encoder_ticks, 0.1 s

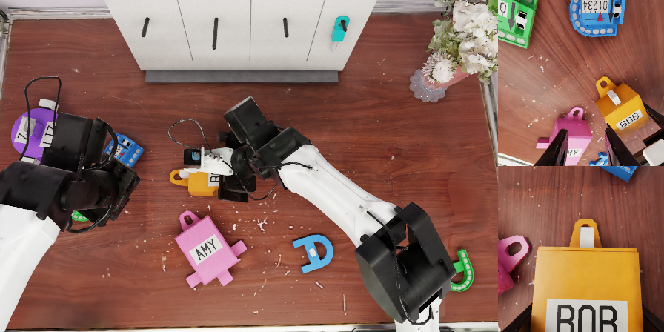R joints 39 124 91 -34 -27 -47, 349 56 44, 0 58 -82, 100 -2 -1, 82. L joints -14 87 72 -62 7 -70, 298 210 141, 18 -18 -97, 80 -55 25, 35. Camera 159 2 859, 24 -1 -97, -2 -100 1
2492,3463,3088,1666,1745,1515,82,1893,3038,2869,1344,2132,1253,35

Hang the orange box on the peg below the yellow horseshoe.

2492,3446,3109,1630,1744,1515,41,1893,3038,2869,1344,2132,1253,36
